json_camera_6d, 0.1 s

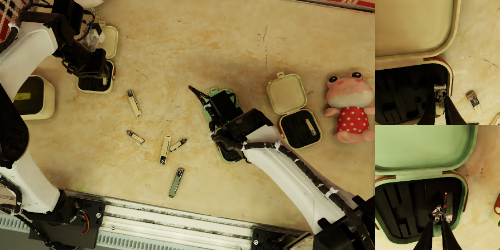R 151 49 712, 24 14 96, 91 -37 -17, 11. L -248 -151 751, 25 21 95, 97 2 -26, 11. Camera 750, 0 -18 -98
{"right": {"position": [0.151, 0.049, 0.712], "rotation": [-0.333, -0.918, 0.213, 0.912, -0.371, -0.173], "gripper": 0.011}, "left": {"position": [-0.248, -0.151, 0.751], "rotation": [0.077, -0.977, 0.200, 0.966, 0.023, -0.258], "gripper": 0.011}}

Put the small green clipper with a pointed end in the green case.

{"right": {"position": [0.150, 0.039, 0.708], "rotation": [-0.333, -0.925, 0.182, 0.911, -0.365, -0.190], "gripper": 0.000}, "left": {"position": [-0.247, -0.151, 0.751], "rotation": [0.077, -0.977, 0.200, 0.965, 0.023, -0.260], "gripper": 0.000}}
